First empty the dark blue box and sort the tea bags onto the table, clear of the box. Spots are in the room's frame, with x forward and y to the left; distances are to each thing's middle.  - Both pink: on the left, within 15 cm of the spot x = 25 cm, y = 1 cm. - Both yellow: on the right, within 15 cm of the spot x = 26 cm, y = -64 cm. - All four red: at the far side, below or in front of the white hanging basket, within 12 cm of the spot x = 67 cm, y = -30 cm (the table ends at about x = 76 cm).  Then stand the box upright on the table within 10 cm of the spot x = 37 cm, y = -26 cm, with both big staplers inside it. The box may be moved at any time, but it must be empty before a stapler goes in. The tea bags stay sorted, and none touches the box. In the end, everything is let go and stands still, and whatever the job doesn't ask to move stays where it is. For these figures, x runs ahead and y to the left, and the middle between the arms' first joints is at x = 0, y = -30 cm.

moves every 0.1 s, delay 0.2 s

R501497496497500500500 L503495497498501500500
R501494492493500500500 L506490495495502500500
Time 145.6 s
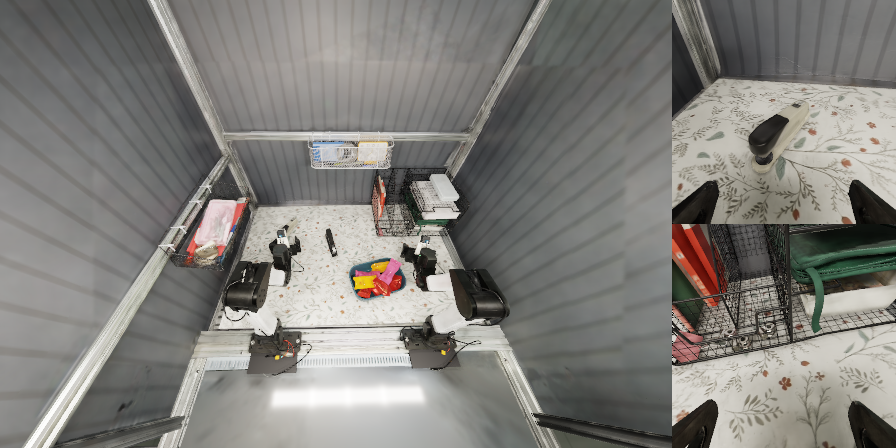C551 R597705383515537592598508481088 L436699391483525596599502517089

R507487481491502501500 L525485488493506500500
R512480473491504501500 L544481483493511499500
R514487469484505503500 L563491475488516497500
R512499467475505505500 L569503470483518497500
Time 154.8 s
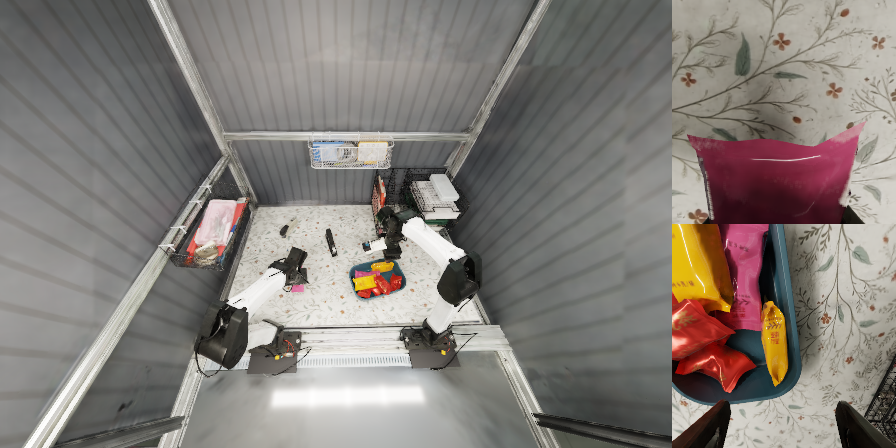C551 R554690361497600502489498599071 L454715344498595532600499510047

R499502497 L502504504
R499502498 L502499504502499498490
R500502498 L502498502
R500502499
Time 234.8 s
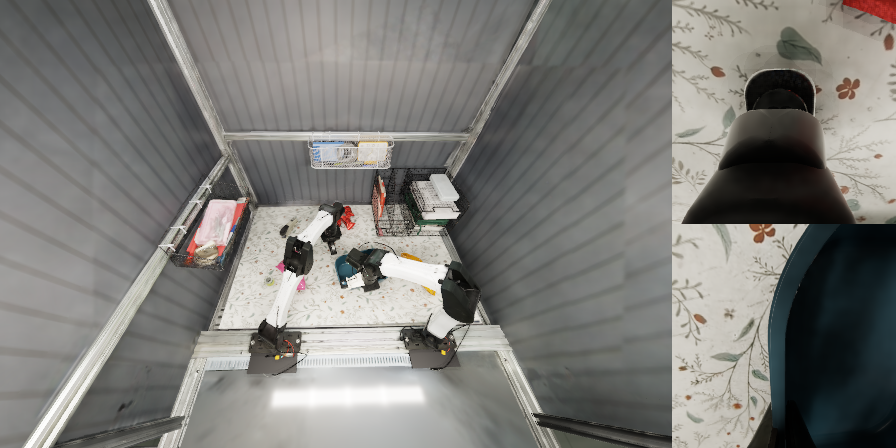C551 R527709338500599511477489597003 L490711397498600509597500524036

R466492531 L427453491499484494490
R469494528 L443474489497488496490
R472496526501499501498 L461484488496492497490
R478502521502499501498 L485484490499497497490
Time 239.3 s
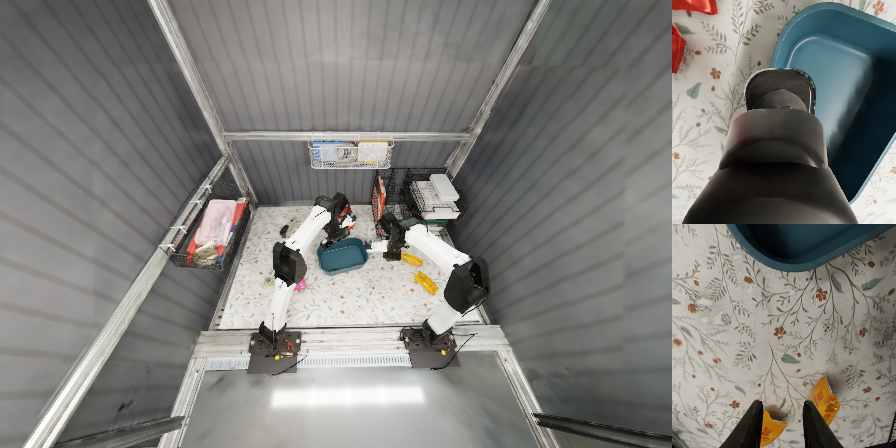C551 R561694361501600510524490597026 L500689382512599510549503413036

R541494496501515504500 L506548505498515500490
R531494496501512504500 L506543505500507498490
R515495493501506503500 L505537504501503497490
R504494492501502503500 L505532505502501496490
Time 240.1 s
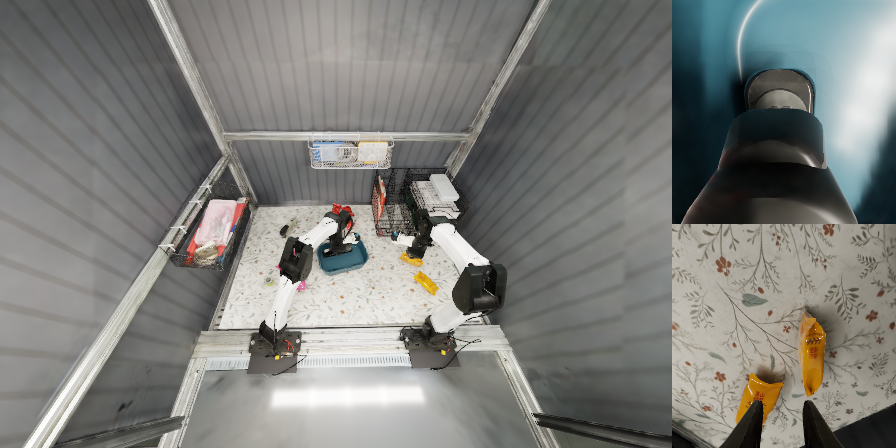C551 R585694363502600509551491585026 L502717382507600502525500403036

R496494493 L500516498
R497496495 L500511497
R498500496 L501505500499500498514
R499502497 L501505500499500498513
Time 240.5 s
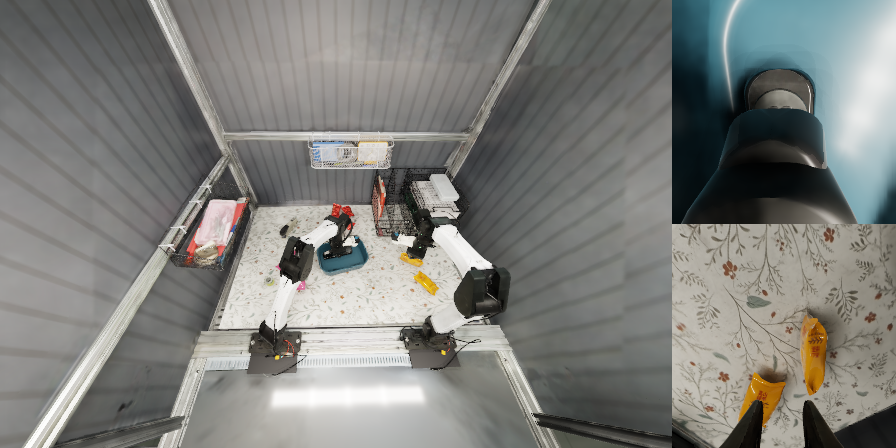C551 R584692362499599512551490585026 L502721382507600502524500403036

R500502498 L499505497498500498510
L498505497497500499500
L496495494496500500500
L495485491495500500500
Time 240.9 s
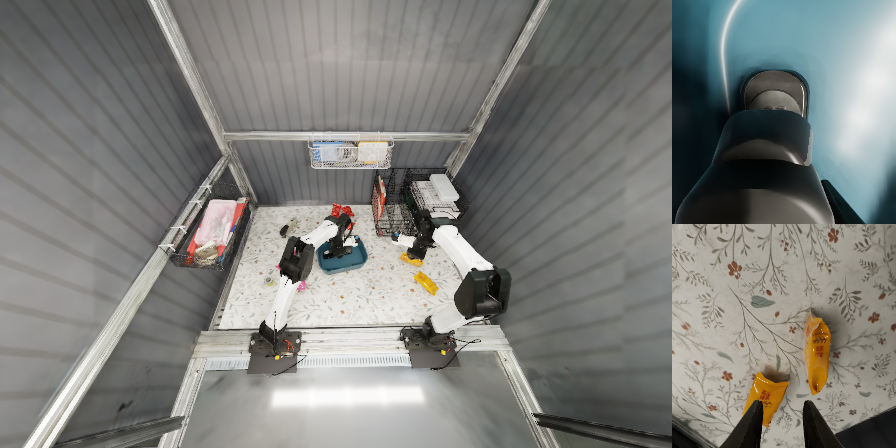C551 R584692361499599511551491586026 L502721382508600502524500403048

L493469493496499500500
L491457493496498500500
L479448504499491497518
L465444514502484495518
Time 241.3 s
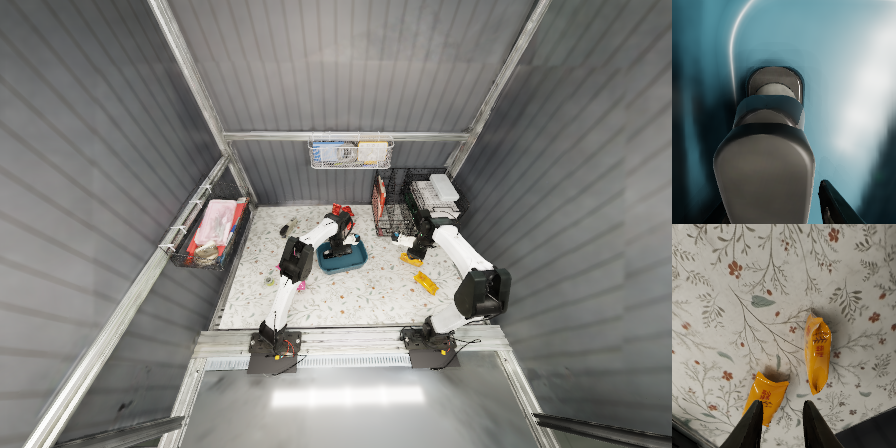C551 R584692361499599510551492586026 L502714382507600501524500403048

L443457526504476494509
L429466538508470493500
L423478540509467492500
L425489539508467492500
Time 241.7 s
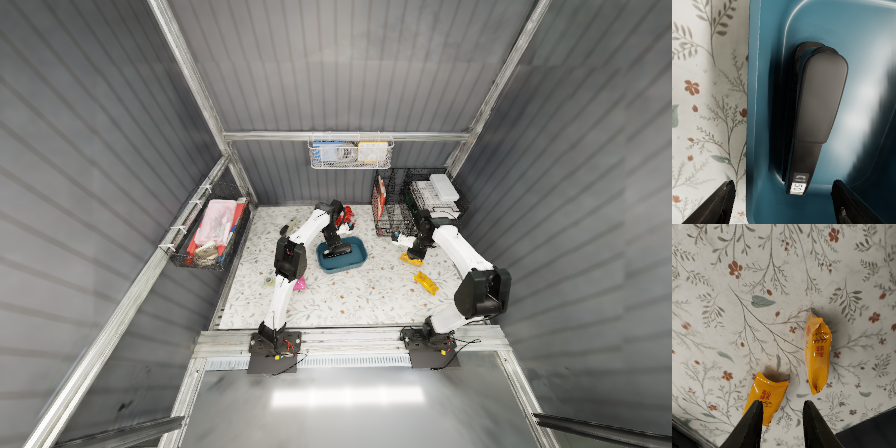C551 R584692361499599510551492586026 L488702390511599508542502409065

L429496537508468492500
L431497538509469492500
L431498536508470492500
L431498536508471493500
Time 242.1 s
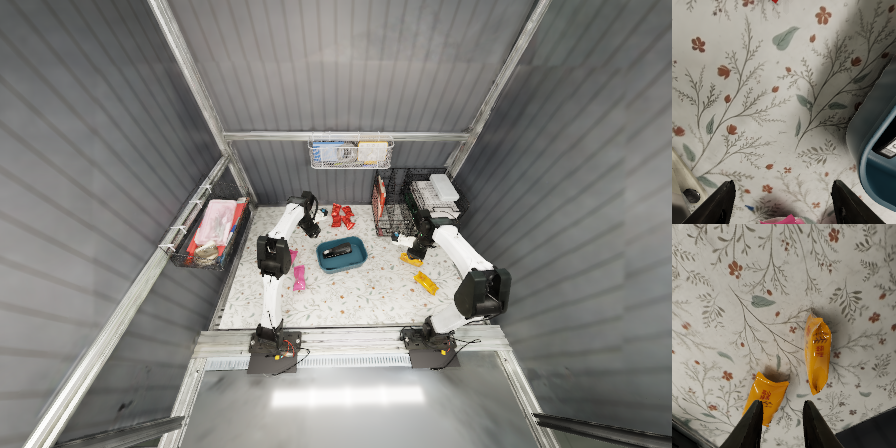C551 R584692361499599510551492586026 L465700401510598517568506427065

L436500535507475494500
L442505535506478494500
L455509528504483495500
L465510523503488495500
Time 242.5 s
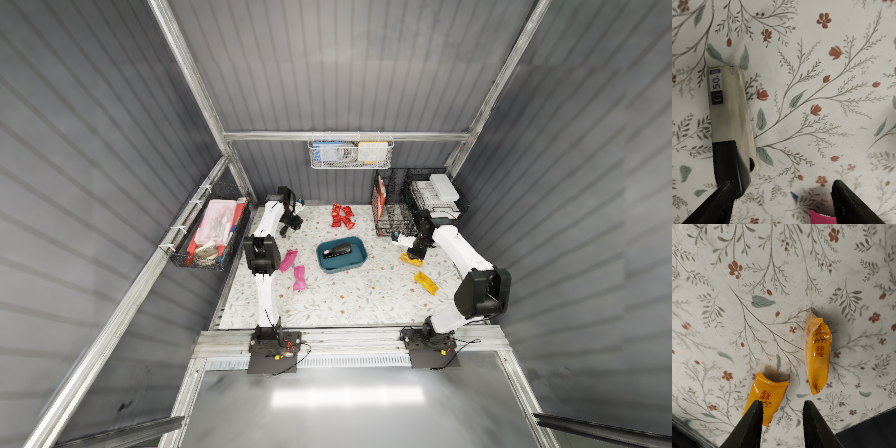C551 R584692361499599510551492586026 L441698412507596528586508450065

L482507513501493496500
L493505506500496496500
L501506500499498497500
L503507499499499497500
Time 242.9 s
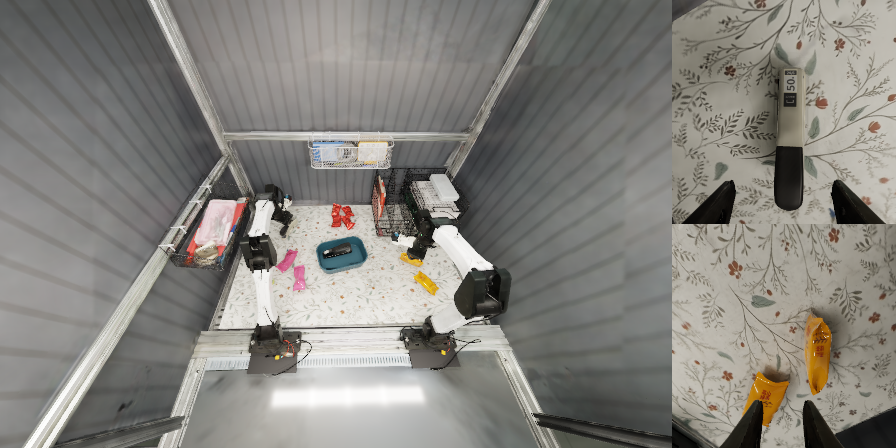C551 R584692361499599510551492586026 L428698420504594534592509462065

L502507500499499497500
L502507500499499497500
L502507500
L501507500
L500505500
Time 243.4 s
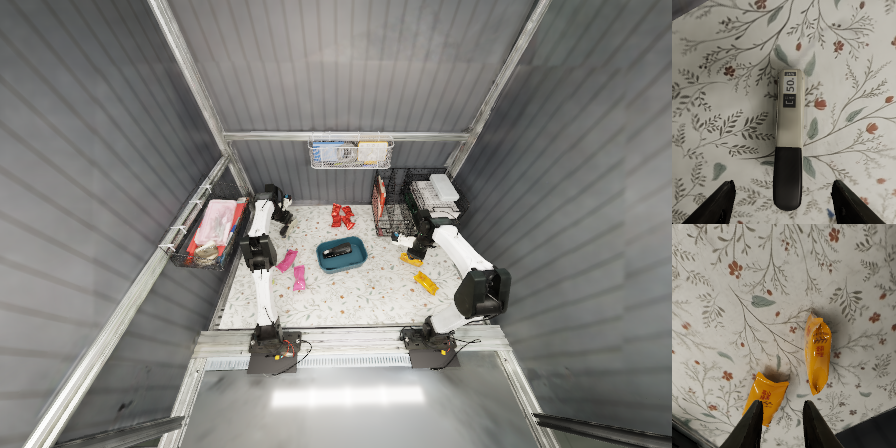C551 R584692361499599510551492586026 L429699420506594533593508463065

L499502502
L499501502
hold
hold
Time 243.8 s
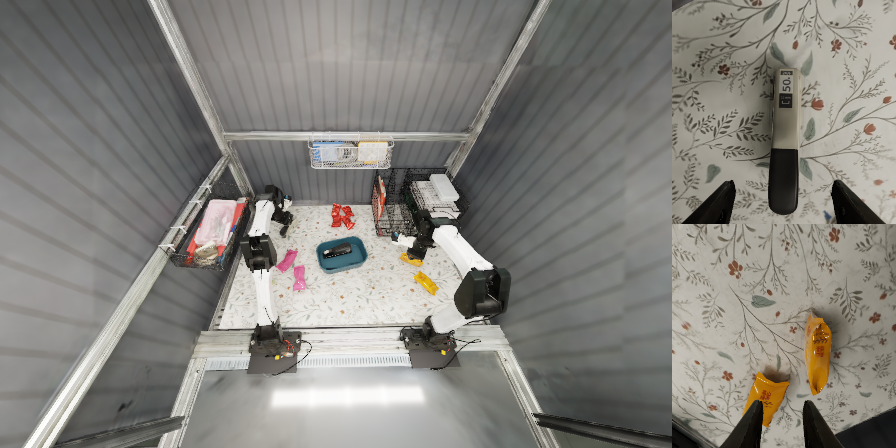C551 R584692361499599510551492586026 L430700419507594533593506463065

hold
hold
hold
hold
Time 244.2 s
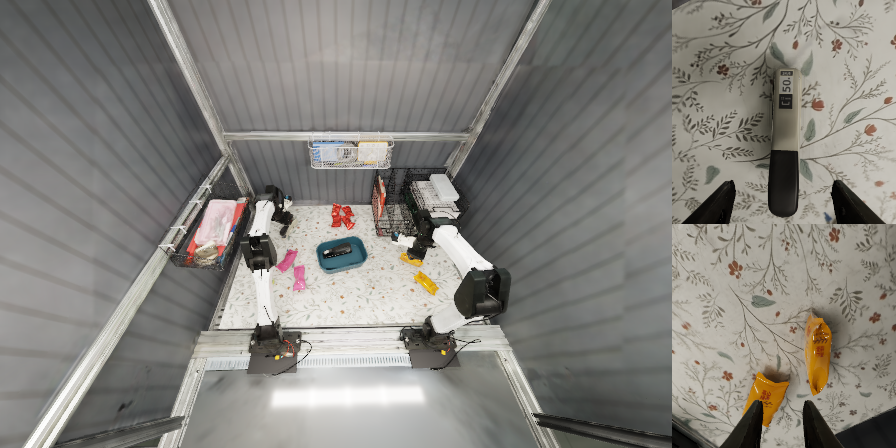C551 R584692361499599510551492586026 L430701420507594532593506463065

hold
L500509503
L500520506500499501500
L501533508498499502500
L502543508497498502500
L502543509497499502500
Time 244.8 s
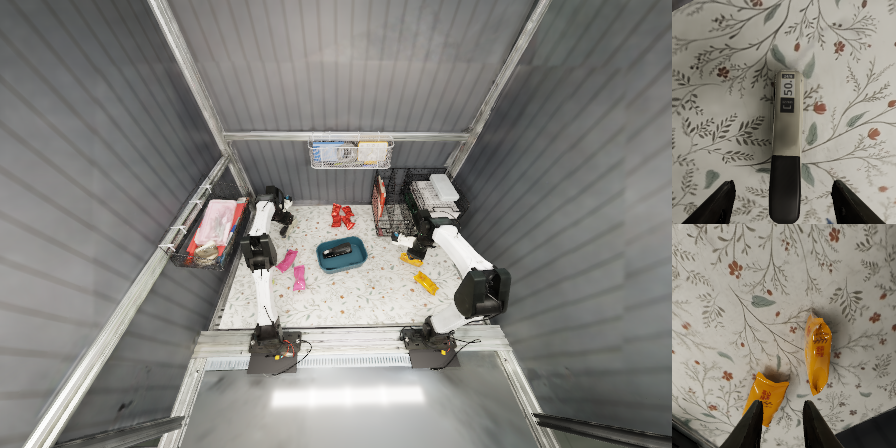C551 R584692361499599510551492586026 L429704421507594533593506463065

L502538508
L501530509
L500525507
L500522505500500502500
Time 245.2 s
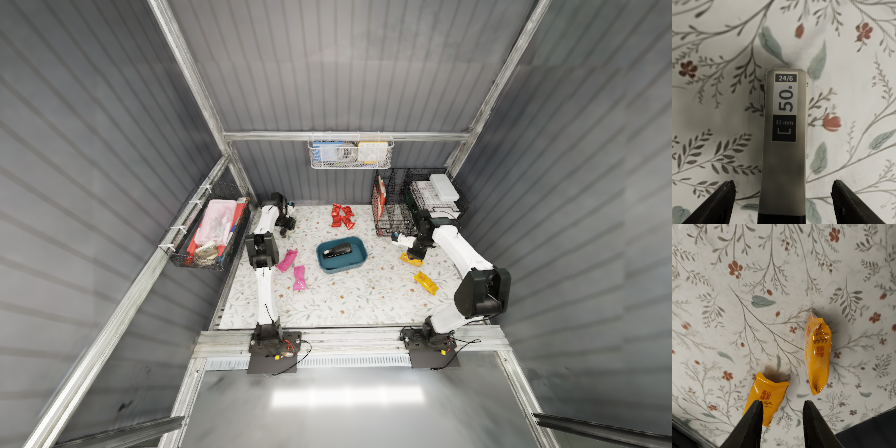C551 R584692361499599510551492586026 L430718423507595529593504464065

L501521503
L501515502
L501509500
L501507499
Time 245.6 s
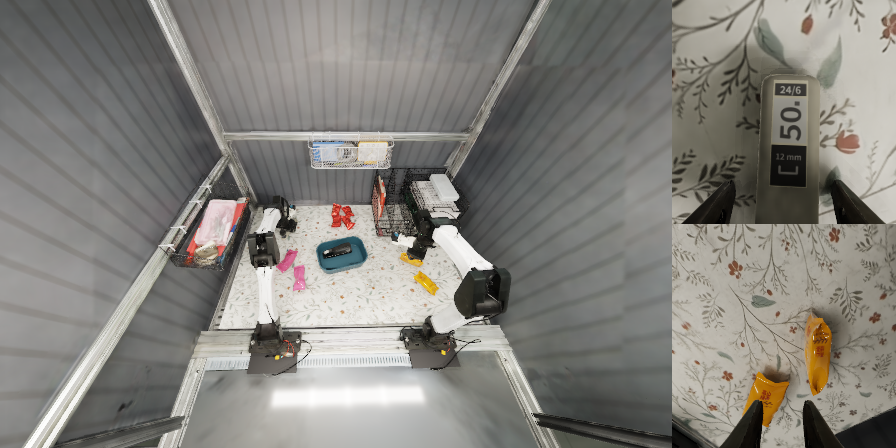C551 R584692361499599510551492586026 L430722424507595530593505464065

L500507497
L500507497498500502500
L500508497497500502500
L501508496497500502500
L501507496
L501505496498500501491
L500502497498500501491
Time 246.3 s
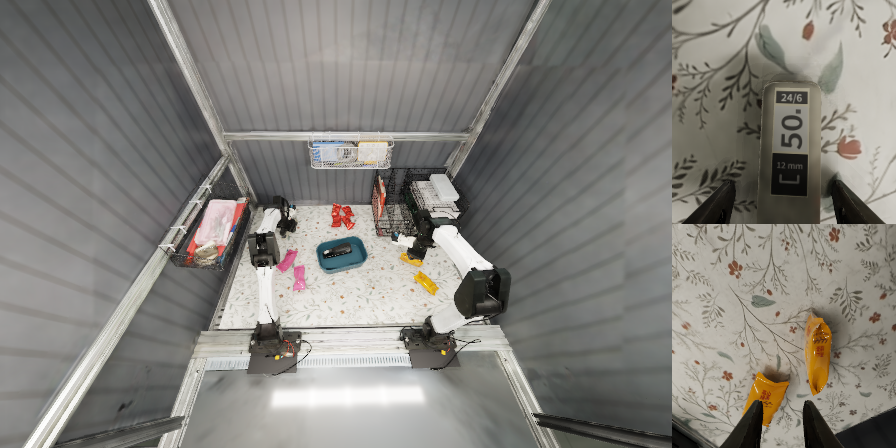C551 R584692361499599510551492586026 L430723425507595531593505464065

L500502497498500501482
L498502497498499501482
L496502497498499501482
L494502497498499501482
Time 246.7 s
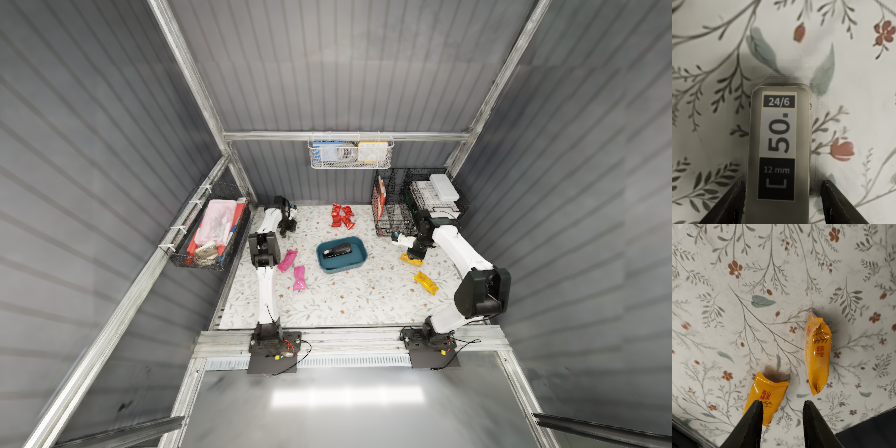C551 R584692361499599510551492586026 L432723425507595531593505463047

L494502496498499501482
L495502495497499500482
L496494495498499500491
L496486495498499500491
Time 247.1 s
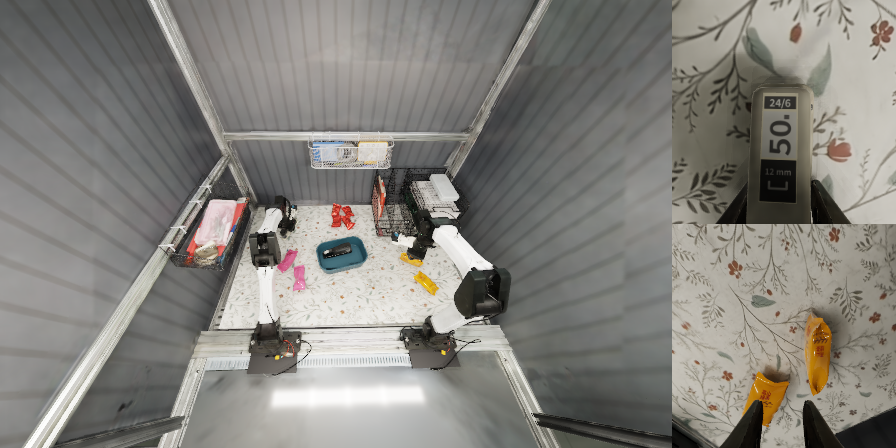C551 R584692361499599510551492586026 L432723425506595530593506463036

L496471498501499501491
L496456500504499501490
L497437501510500500490
L498419504516501500490
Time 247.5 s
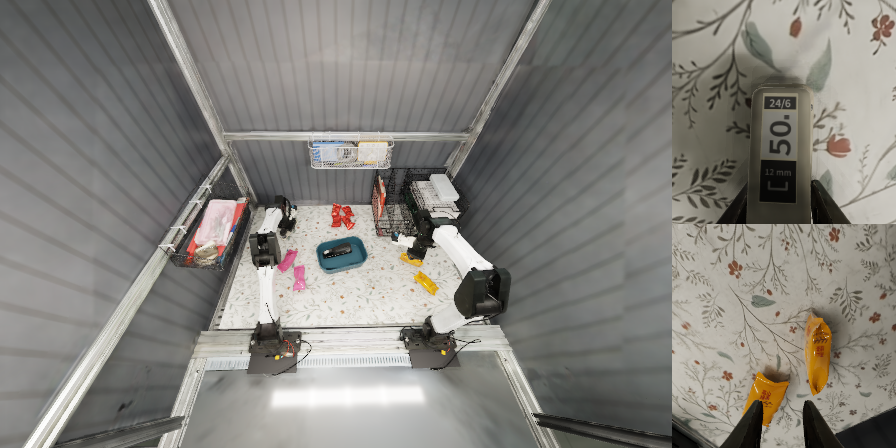C551 R584692361499599510551492586026 L432722423505596527593505463036

L500398502519502500490
L503380501520504500490
L518382492518508499490
L532393481514513499490
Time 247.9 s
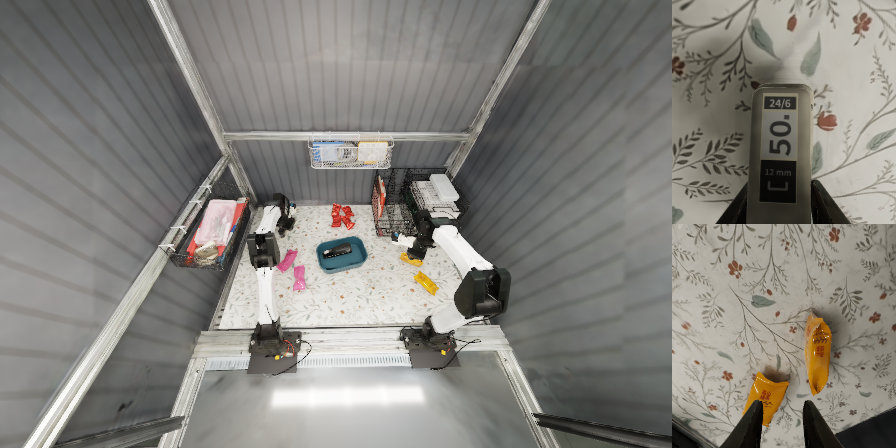C551 R584692361499599510551492586026 L431710422505595530593507463036

L551422463506518498490
L563443454499521497490
L567461450495523497490
L564469450492523497490
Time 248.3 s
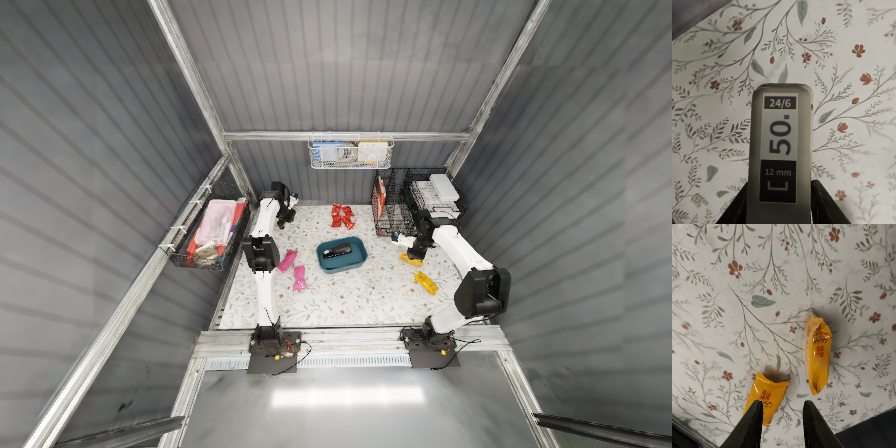C551 R584692361499599510551492586026 L443691414508594532587509452036

L561472453495524497490
L561469455498524496490
L561468454502524495490
L562466454506524494490
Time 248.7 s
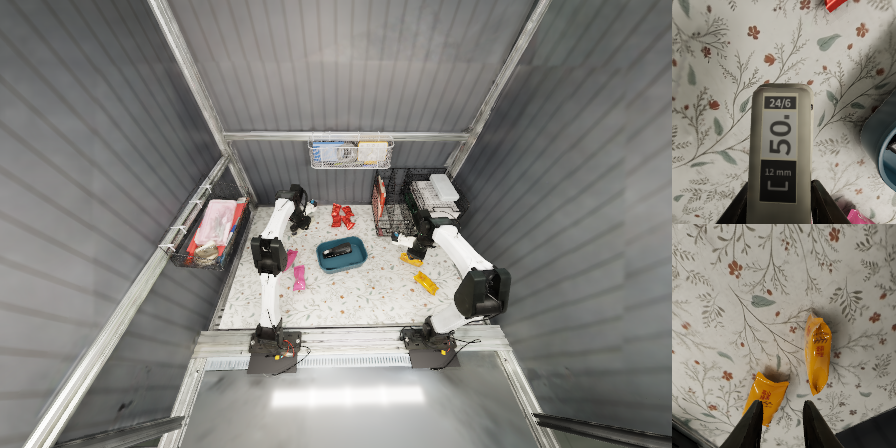C551 R584692361499599510551492586026 L461693402513598517575502434036

L562466453507525493490
L563466456508525492490
L561468461508524491490
L558472461507523491490
